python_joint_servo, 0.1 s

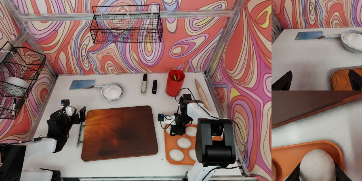R joints 0 99 60 -52 -17 -80, 288 -255 36, -1 30 -95, 98 -17 -7, 53. L joints -5 78 17 42 -6 -1, 365 288 110, 94 3 -34, 2 -100 -1, 99. Camera -100 -99 854, 63 5 -78, 4 -100 -4
right.servo_j([-0.006, 1.731, 1.053, -0.909, -0.305, -1.400])
right.gripper.move(0.053)
left.servo_j([-0.092, 1.366, 0.304, 0.732, -0.099, -0.014])
left.gripper.move(0.099)

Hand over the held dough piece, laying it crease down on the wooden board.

right.servo_j([-0.010, 1.729, 1.192, -1.112, -0.469, -1.233])
right.gripper.move(0.012)
left.servo_j([-0.112, 1.290, 0.274, 0.731, 0.102, -0.025])
